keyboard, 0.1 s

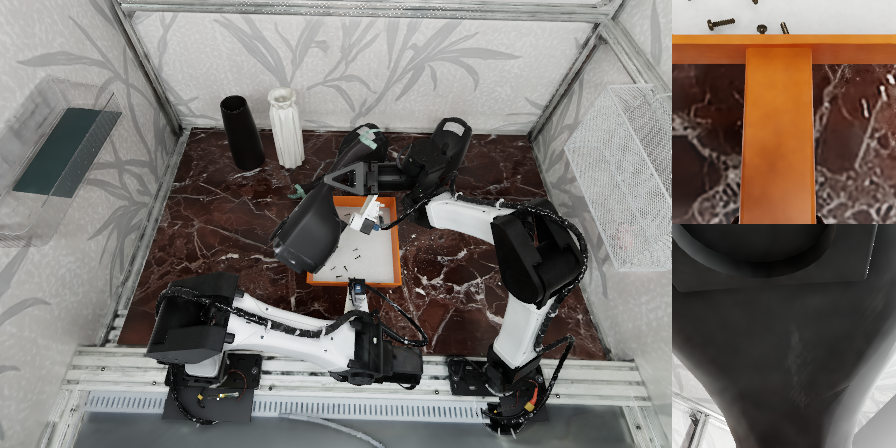R -12 557 451, -99 -8 -10, 13 -76 -64, 44. L 40 749 218, 1 79 61, 100 1 -2, 28. Camera 832, 0 85 53, 100 0 0

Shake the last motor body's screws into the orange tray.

R> d1 r17 s2 i3 j2 x44 L> x28
